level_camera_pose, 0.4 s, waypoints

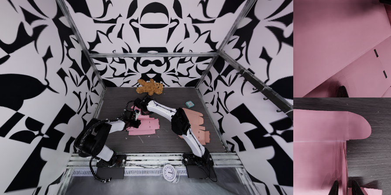R 20 736 409, 17 93 32, 98 -19 5, 19. L -58 786 325, 54 79 30, 82 -41 -39, 0. Camera 802, 0 78 62, 100 0 0
R505684352517593532598481505019 L485696331554579530582459461000

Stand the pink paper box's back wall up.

R502681354507594534599490506034 L484699329550582527584460463000
